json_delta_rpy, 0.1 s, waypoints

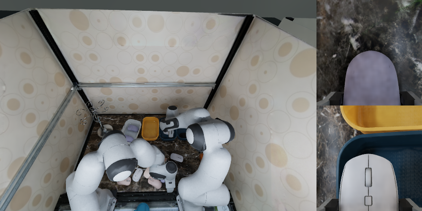R 490 -196 112, -14 1 -99, 99 -2 -14, 59. L 131 -158 23, 1 0 -100, -100 -4 0, 57. Camera -91 -49 1128, 66 -4 -75, -3 -100 3

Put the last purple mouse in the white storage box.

{"right": {"position": {"x": -0.8, "y": -0.6, "z": -0.4}, "rotation": {"roll": -0.1, "pitch": -0.4, "yaw": 0.5}, "grip": 0.24}, "left": {"position": {"x": -1.0, "y": 1.7, "z": 2.2}, "rotation": {"roll": 0.1, "pitch": 0.2, "yaw": 0.1}, "grip": 0.21}}
